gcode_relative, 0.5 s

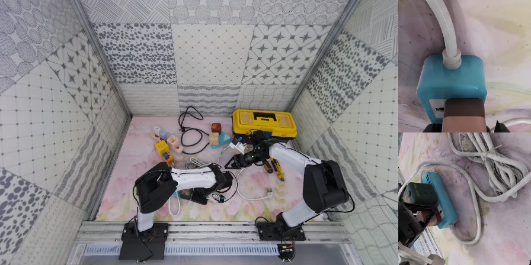R 267 -95 135, -7 78 -62, 45 -53 -72, 88. L 147 79 57, 8 35 -93, -97 23 1, 43. Camera -114 71 868, 63 -1 -78, 0 -100 1

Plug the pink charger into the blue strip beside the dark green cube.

T2 G91 G1 X-6.0 Y0.1 Z27.8 A-1.8 B2.5 C-0.6 S52.1
